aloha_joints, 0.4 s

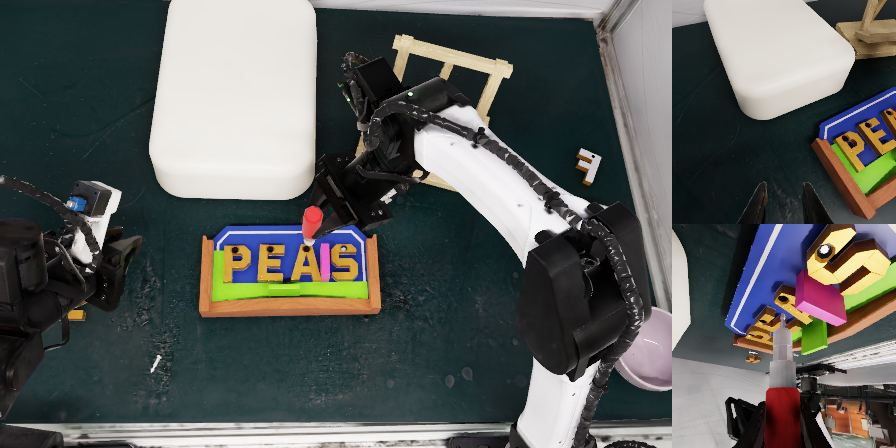R joints 28 115 93 -65 -40 88, 296 -26 133, -26 59 -76, -87 -49 -8, 23. L joints -9 50 24 -12 16 9, 273 215 137, 71 -39 -58, -46 -89 4, 26. Camera -5 5 860, 38 -7 -92, -3 -100 7
[-0.158, 0.871, 0.422, -0.208, 0.283, 0.162, 0.28, 0.488, 1.999, 1.626, -1.142, -0.704, 1.531, 0.24]

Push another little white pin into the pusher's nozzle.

[-0.174, 0.906, 0.390, -0.300, 0.149, 0.070, 0.28, 0.488, 1.999, 1.626, -1.142, -0.704, 1.531, 0.00]
